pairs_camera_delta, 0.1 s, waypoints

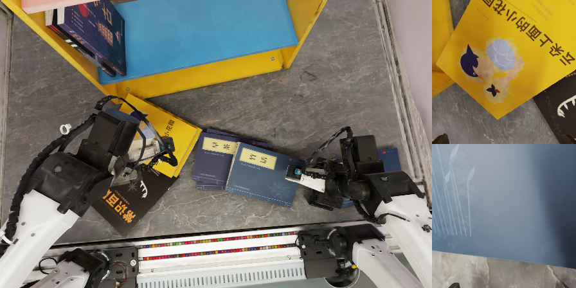R 247 102 720, -28 10 95, 26 -95 18, 70. L -204 7 623, -8 -22 97, 19 96 23, 85. Camera 756, 0 -18 -98

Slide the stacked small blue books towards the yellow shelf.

R: position x=-4 y=+1 z=+6 rotation rx=+0.3 ry=-1.5 rz=-0.2 grip=+1 | L: position x=-2 y=+2 z=-1 rotation rx=-0.2 ry=+0.0 rz=+0.5 grip=+1
